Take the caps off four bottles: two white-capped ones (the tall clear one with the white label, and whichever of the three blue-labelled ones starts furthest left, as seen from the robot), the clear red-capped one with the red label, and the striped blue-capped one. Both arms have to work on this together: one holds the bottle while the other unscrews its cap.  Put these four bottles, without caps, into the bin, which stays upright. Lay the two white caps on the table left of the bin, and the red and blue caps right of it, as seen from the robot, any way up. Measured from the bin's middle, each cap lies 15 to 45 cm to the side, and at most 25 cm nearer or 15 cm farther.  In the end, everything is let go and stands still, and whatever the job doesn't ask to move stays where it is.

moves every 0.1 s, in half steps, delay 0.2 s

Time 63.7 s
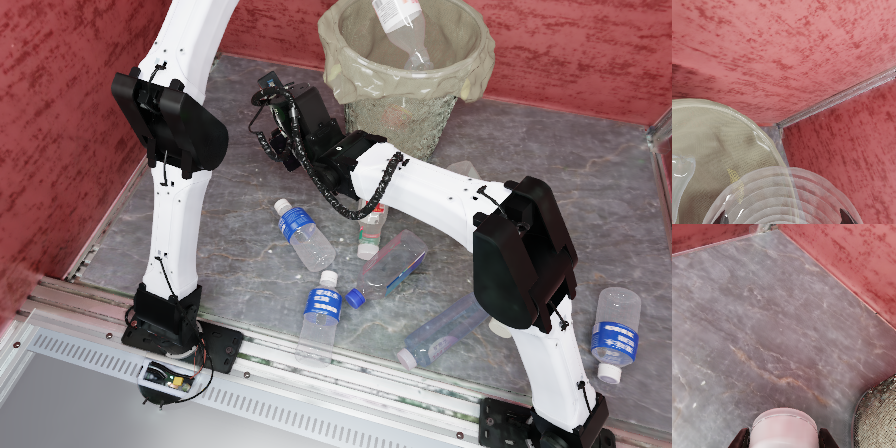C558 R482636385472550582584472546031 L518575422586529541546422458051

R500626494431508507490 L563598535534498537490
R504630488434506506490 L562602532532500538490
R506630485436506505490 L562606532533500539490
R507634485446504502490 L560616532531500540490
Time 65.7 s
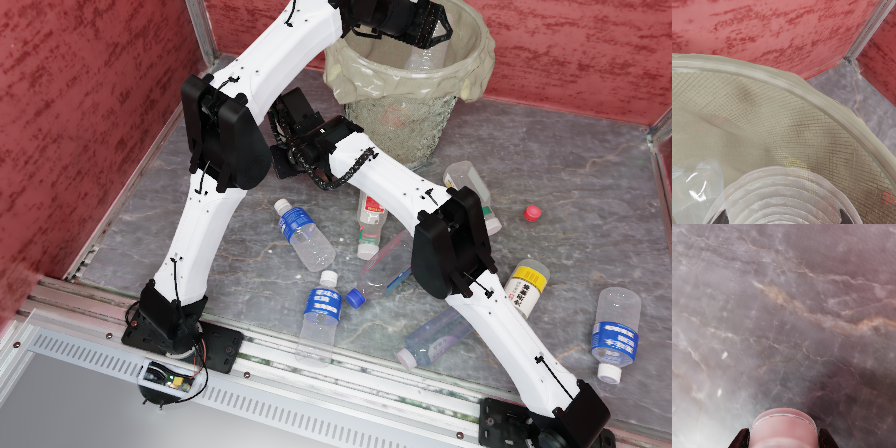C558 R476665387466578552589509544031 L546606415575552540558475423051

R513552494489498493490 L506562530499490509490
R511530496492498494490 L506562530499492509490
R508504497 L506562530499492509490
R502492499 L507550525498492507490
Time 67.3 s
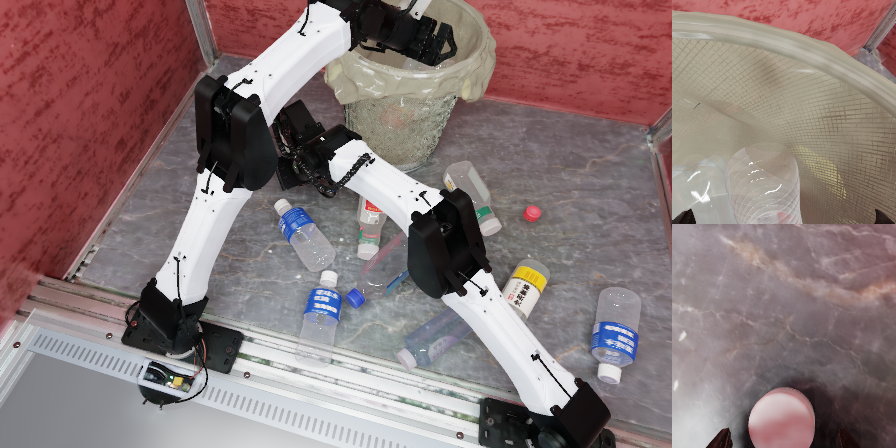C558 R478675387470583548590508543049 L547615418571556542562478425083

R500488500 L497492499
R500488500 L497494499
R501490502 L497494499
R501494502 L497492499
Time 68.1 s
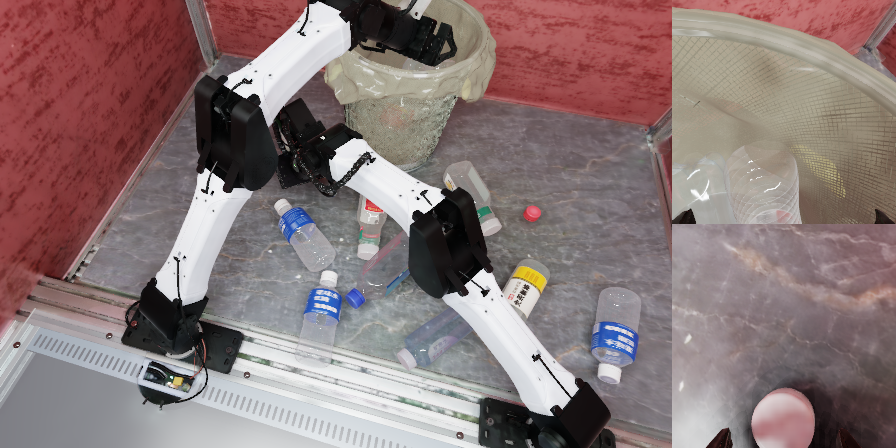C558 R478674387469582548590508543049 L547615418571556542562477425083

L500494500
L500496500
L500494500
L500496500
L500496500
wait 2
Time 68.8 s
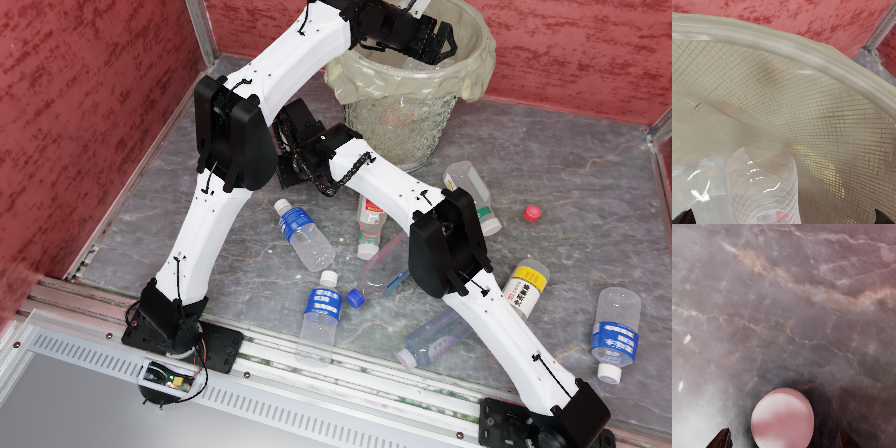C558 R478674387469582548590508543049 L547614418571556542562478425083

hold
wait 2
R501500497 L493492498500500500509
R501496497 L489486498500500500509
R506474492 L475472488499498503505
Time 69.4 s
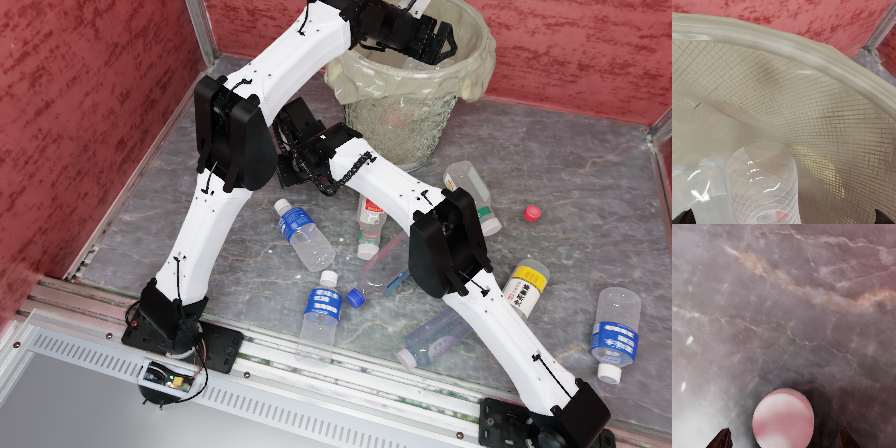C558 R478673387469582548590508543049 L547614418571556542562478425084

R510450486 L462454481497498503500
R516424478 L455442469498496505500
R517406471501502502500 L457440460498496507500
R516426471 L462460464496496508500
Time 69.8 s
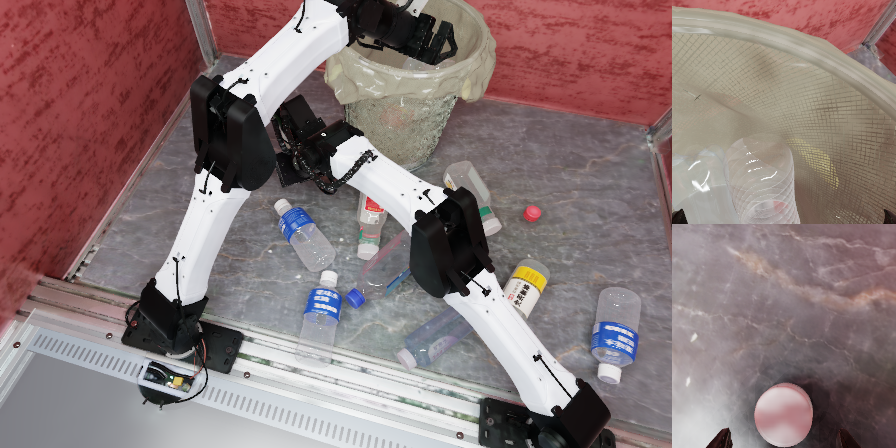C558 R479670386469582548590508543049 L545612416571558541562477425091

R515444463500508506500 L464472457496496512500
R513462453498512507500 L467484448493496515500
R510470444502516512500 L470488432492496520500
R498450450512520521500 L473486421490498520500
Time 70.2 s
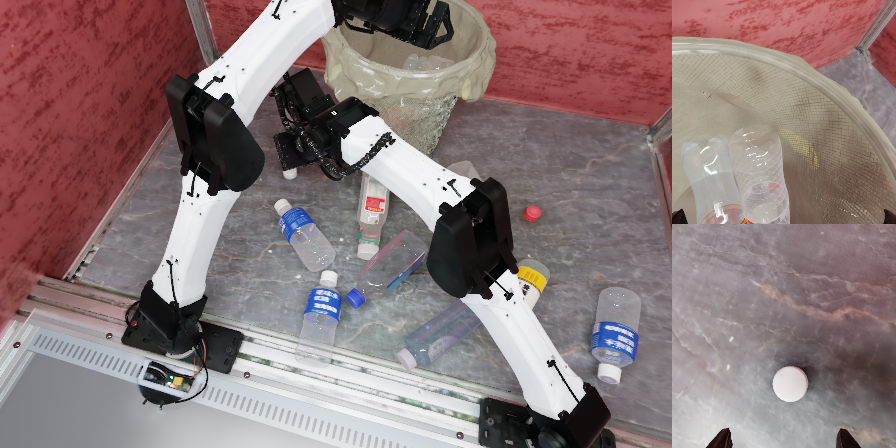C558 R482655383469580550591510541049 L540601410569558543564478426091

R495442449518522528500 L473492416491498522500
R495438455522524533500 L470502419489496523500
R500442456523526536534 L468508420490496525500
R502448457524526538534 L466514421488494525500
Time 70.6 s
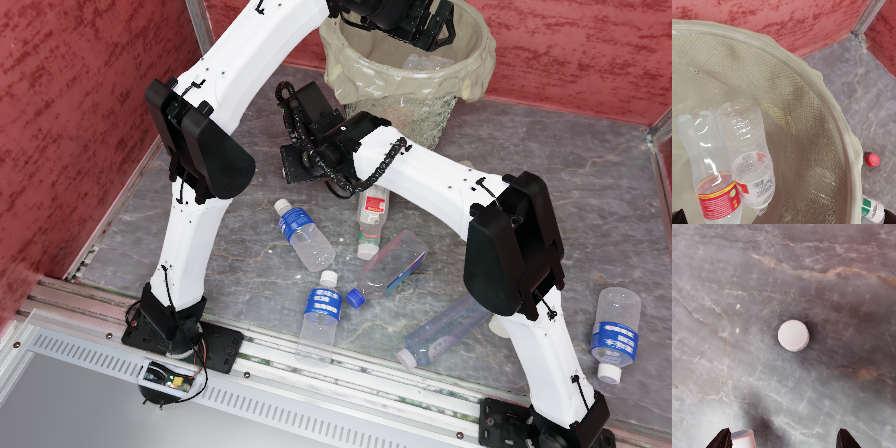C558 R485650372469578554593514533049 L537595398565563542565482426091

R505450452526526540518 L468526420486494528500
R508450449527528541500 L469538422484494529500
R509448446528528543500 L473556429481494532500
R513446447530528545500 L475566434479496532500
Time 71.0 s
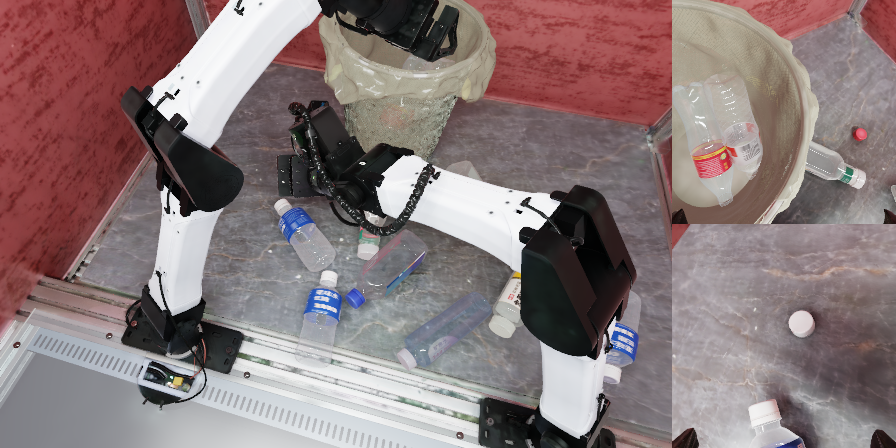C558 R487644362466569564594524524083 L534590384560569541566486426091

R516446448531528546500 L480578441478496533500
R522450446531528546500 L480590443476496534500
R523450445529528547500 L481594445474496534500
R527450444529526547500 L484592446476496534500
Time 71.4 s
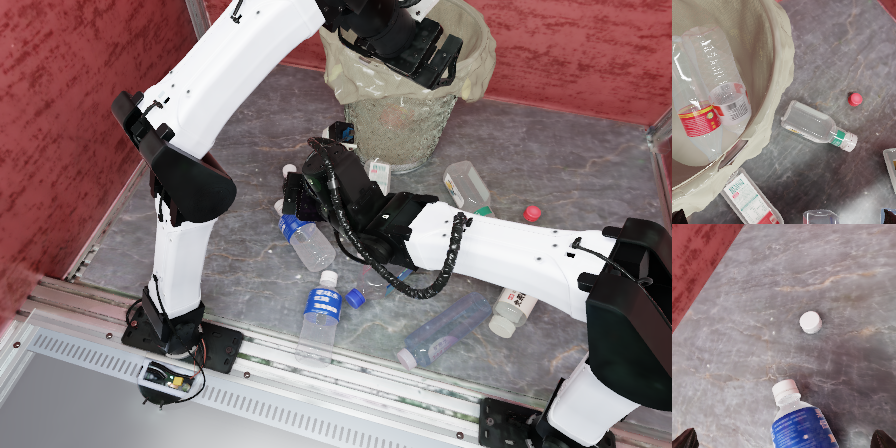C558 R490638351463554576591538517083 L532595373552578536567488427091

R529452443527526548500 L484590446475496532500
R533454442527526548500 L484594446476496534500
R537456441527526548500 L481594445476496534500
R540458439525526548500 L481590445478496533500
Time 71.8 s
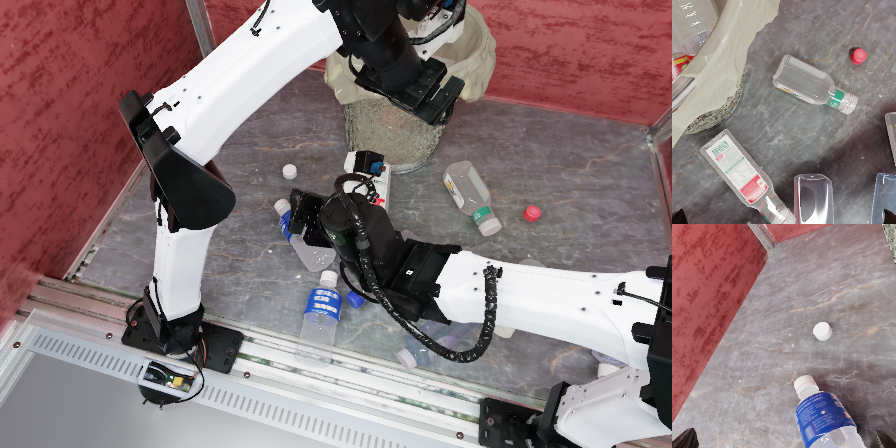C558 R493632340463537585584553514083 L531605364542587527568489428091

R545458440525526548500 L479592446478496533500
R549458441523526547500 L479590446478496533500
R553460439520524546500 L477590446478496533500
R555464439518524547500 L477590446476496534500
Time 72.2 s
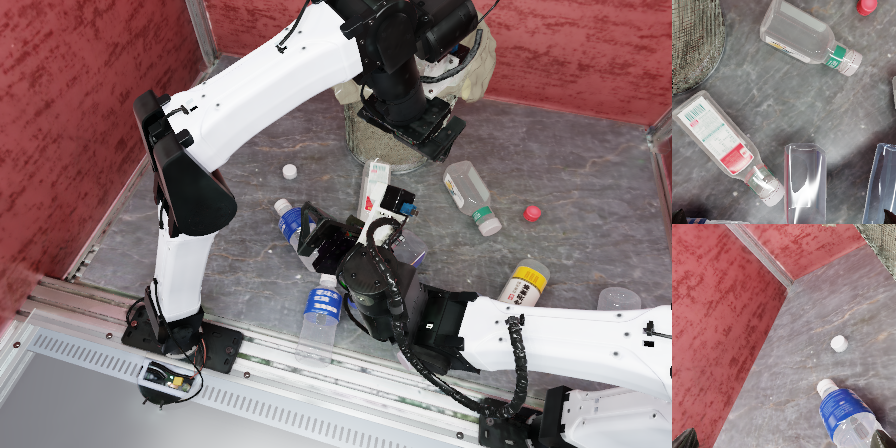C558 R496626330465519592573567514083 L531615355531593518569490429091

R557466438516524545500 L477594445476496536500
R557470438513522544500 L476598443474496536500
R559474439508522542500 L475606441473498539500
R560478446506520536500 L477606445473498539500
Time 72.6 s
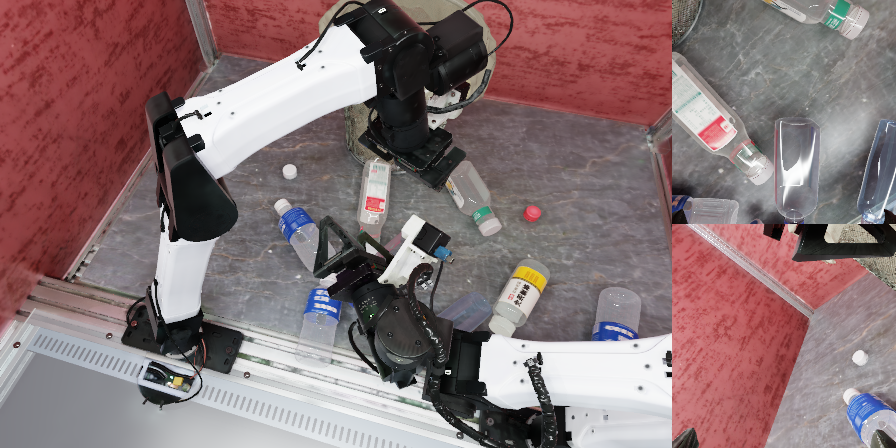C558 R501619319470503595558580516083 L530623348523597511570492429091

R550486460503516527500 L478594455476498536500
R544494468500514519500 L477588459478498533500
R537500472498510513500 L474582462479498532500
R531506472498506507500 L473578465481498530500
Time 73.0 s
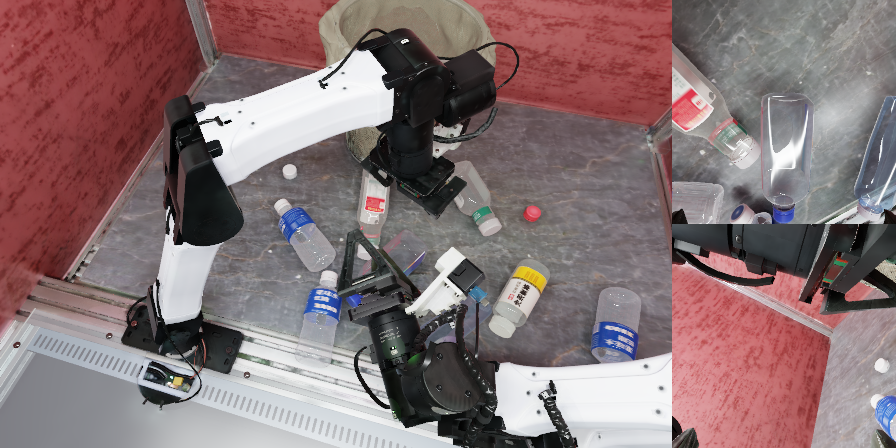C558 R508612311478494597541590514083 L530630341515599504571493430091

R526512476499504503500 L474576469483498529500
R519516481499504498500 L475572471483498529500
R513520483499504496500 L478568474484498527500
R511520483498502494500 L476566474484498527500
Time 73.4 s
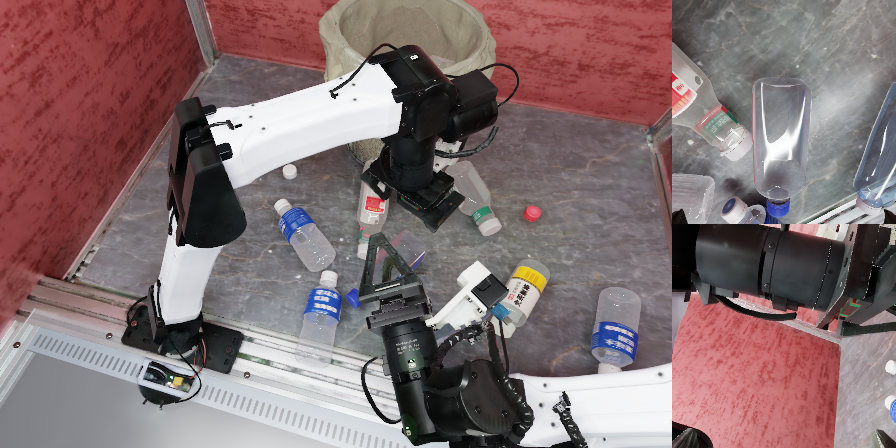C558 R512609308483493598531594512083 L529635338510599500571493430091

R511522482497500492500 L474566473484498529500
R509522482499500492500 L474566473484498529500
R506524487501500489500 L475564477486498526500
R502526493502500487500 L474558479488498525500
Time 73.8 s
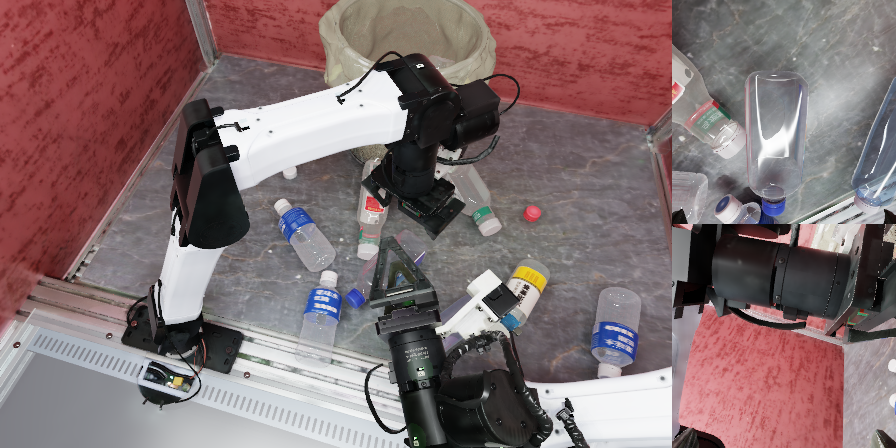C558 R514607305485494599526596510083 L529637336508600498572493430091

R496530495500498483500 L473554484490498525500
R492532494502498480500 L476550485489500523500
R492534494502496480500 L475550488489500523500
R492532494502496480500 L475550488489500523500
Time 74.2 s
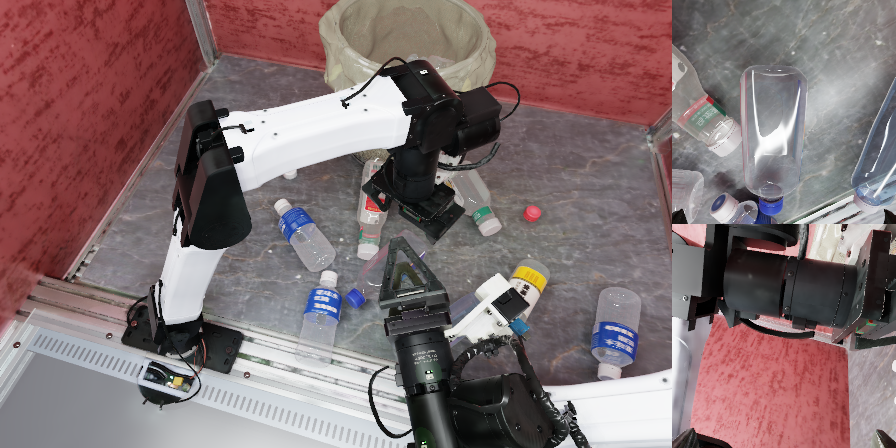C558 R515606305486494599523597509083 L529638335507600497572493431091

R490528495502496482500 L477544489490500520500
R490518497502498487500 L482528491494500515500
R491510499501498491500 L487508494496500508500
R496504499 L492498496
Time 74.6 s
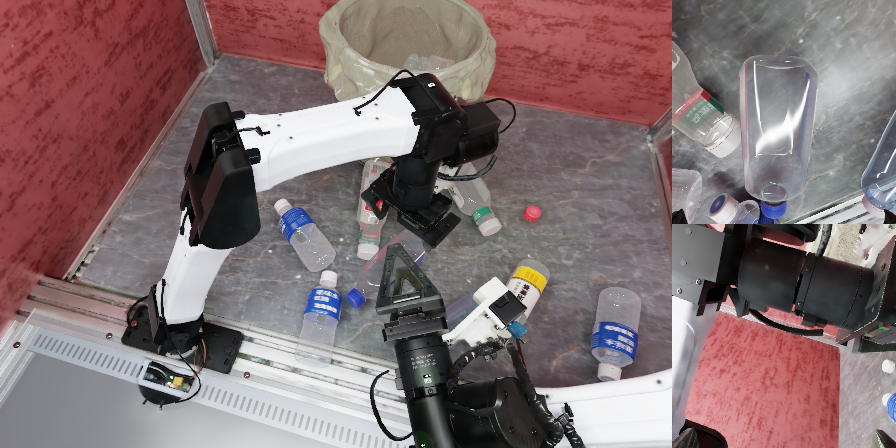C558 R515609304485494599528596510083 L527644334500600494572496431091

L495496498
L497496499
hold
hold
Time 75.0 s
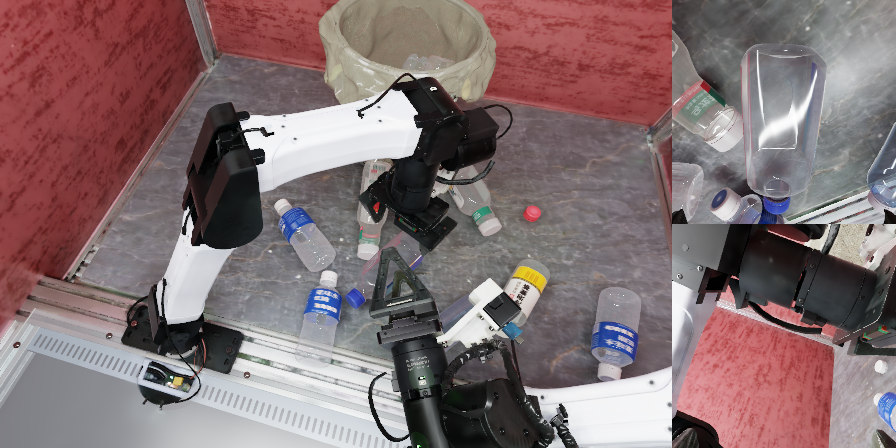C558 R515611304485495599531594510083 L526645333497600492572497431091

L503496501
L503496501
L503496501
hold
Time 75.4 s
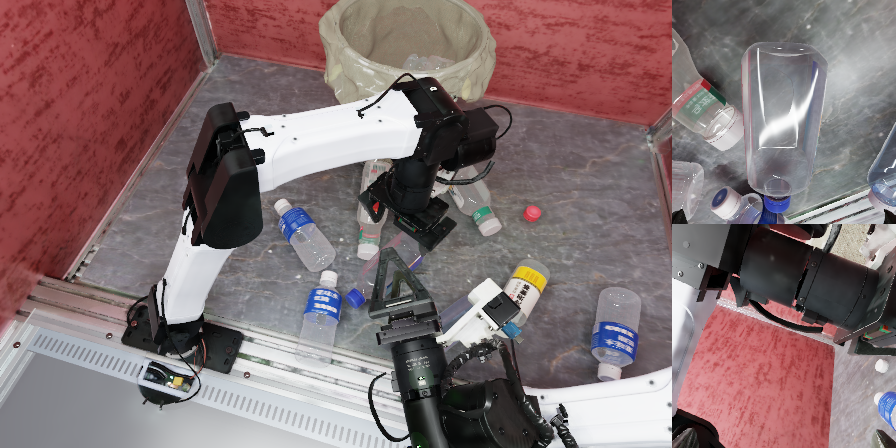C558 R514611304484494599532594510083 L526645333497600492572497431091

L503496501
L503496501
L503496501
hold
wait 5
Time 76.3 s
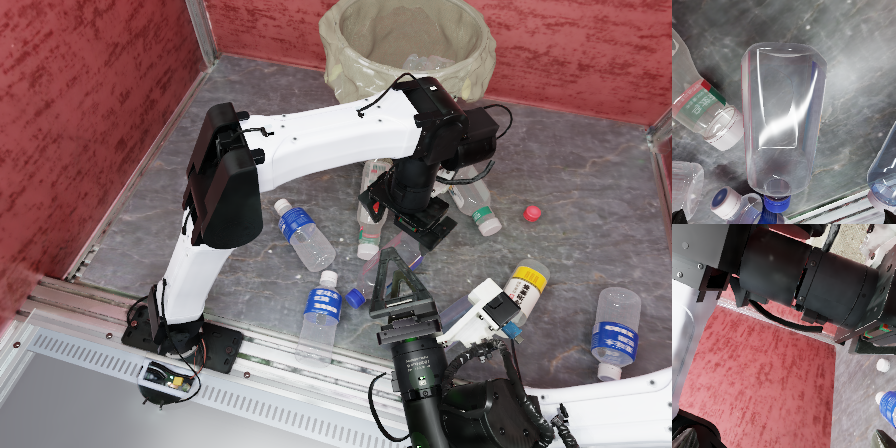C558 R514610304484494599531595510083 L526644333497600492572497431091

hold
L505506502501500502491
L511514507503500503491
L522538516505502509495
L533564522505504515500
L535584528507506519500
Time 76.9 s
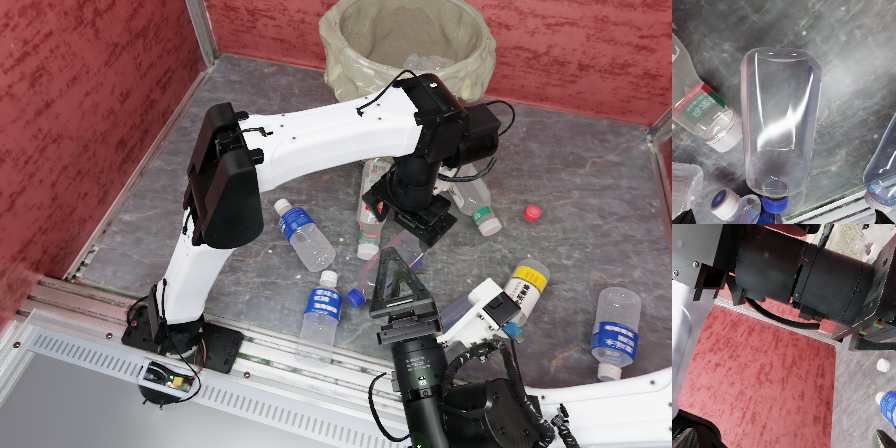C558 R514610304484494599531595510083 L527644334498600493572496431082

L531590529509508520500
L519586523508508516500
L512576521508506512500
L508560516508506506500
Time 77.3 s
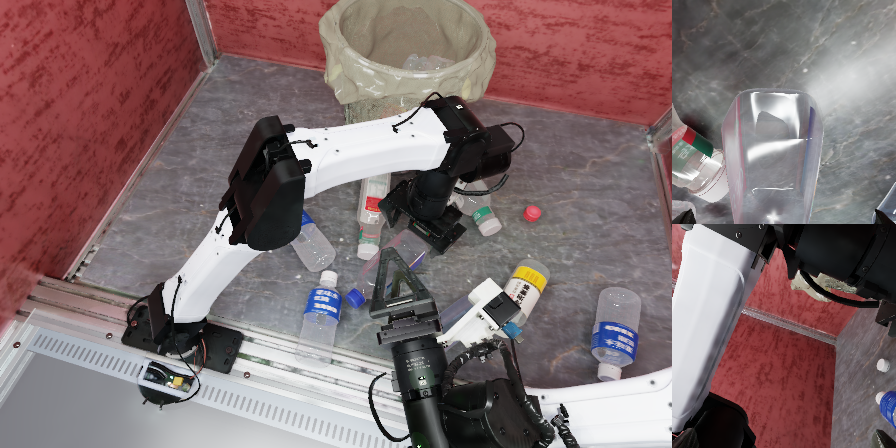C558 R514610304484494599531595510083 L533655337491599494572503430082

L502558512508506504500
L496560508504506505500
L494558506504506505500
L496548508503506503500
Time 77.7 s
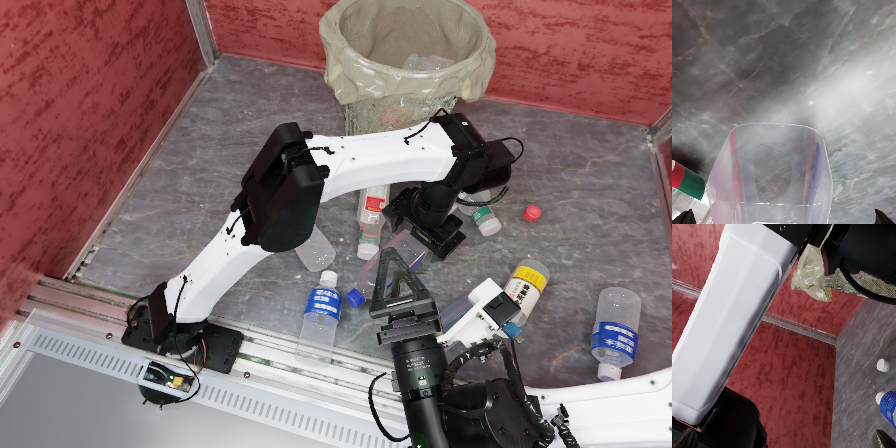C558 R514610304484494599531595510083 L535662338489599496571505430082

L496544506503504503500
L496540506503504503500
L494538506503504503500
L494538506504504505500
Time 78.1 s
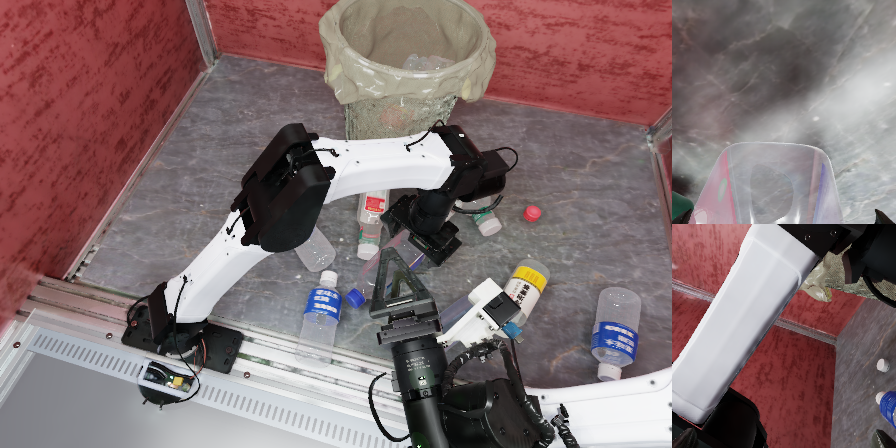C558 R514610304484494599531595510083 L534667338489599496571505430082

L494536506504504505500
L491532505504504505500
L489534504502504506500
L489532504503504508500
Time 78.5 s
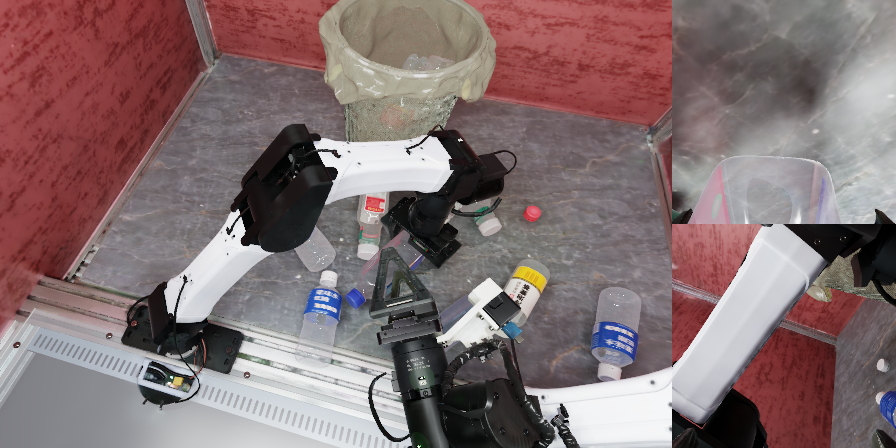C558 R514610304484494599531595510083 L535669339490599497571505430082

L491526503502504506500
L491524505502504506500
L489524504502504506500
L489524504502504506500
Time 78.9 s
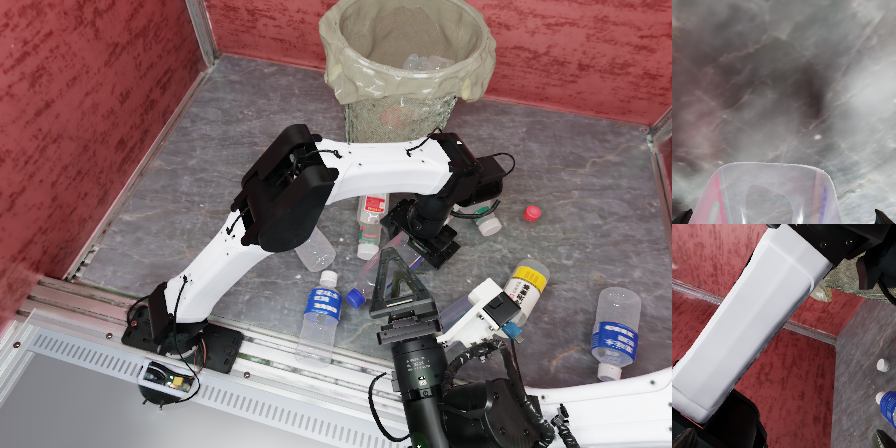C558 R514610304484494599531595510083 L535670339490599497571505430082

L489522504502504506500
L495514504
L497508503
L498504501
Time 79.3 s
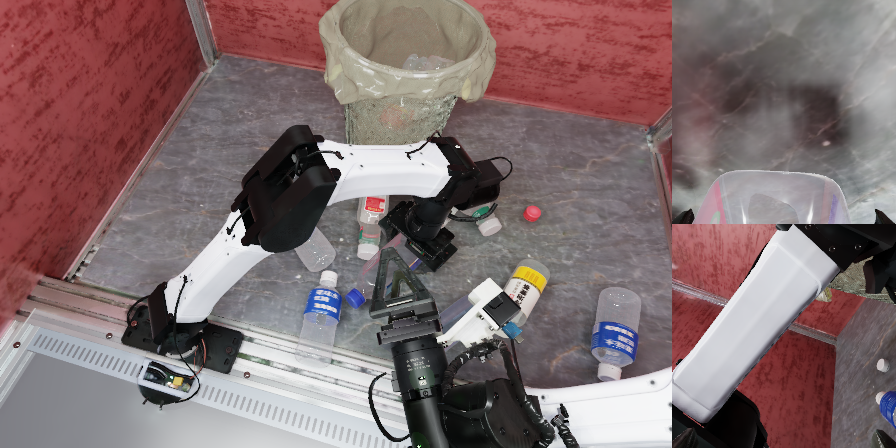C558 R514610304484494599531595510083 L534672339488599497570507429082

hold
hold
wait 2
L500500500500500500460
L500500500500500500460
